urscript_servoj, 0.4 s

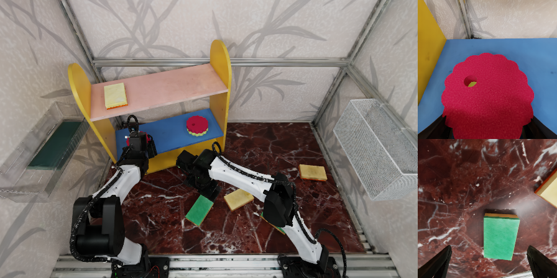R joints 57 132 123 -75 2 89, 261 88 94, 8 6 -99, -52 -85 -9, 93. L joints 1 87 54 -3 -18 -10, 435 361 163, 77 31 -56, 35 -93 -3, 79. Camera -116 60 879, 64 0 -77, 0 -100 0
servoj([1.0006, 2.3100, 2.1500, -1.3146, 0.0426, 1.5475]) # right
rq_move(2) # right
servoj([0.0165, 1.5161, 0.9479, -0.0508, -0.3057, -0.1754]) # left
rq_move(41) # left

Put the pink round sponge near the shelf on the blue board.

servoj([1.0110, 2.3167, 2.0618, -1.3217, 0.0330, 1.5683]) # right
rq_move(0) # right
servoj([0.0288, 1.5597, 0.9544, 0.0360, -0.2744, -0.1634]) # left
rq_move(86) # left
